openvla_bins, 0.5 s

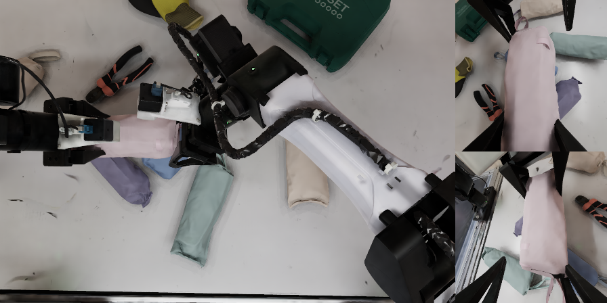R -85 -18 629, -68 40 62, -6 -87 49, 77. L -207 -27 641, 62 2 78, 0 100 -2, 50. Camera 737, 0 -21 -98

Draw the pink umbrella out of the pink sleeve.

123 129 128 128 127 128 202 127 127 129 128 128 127 26
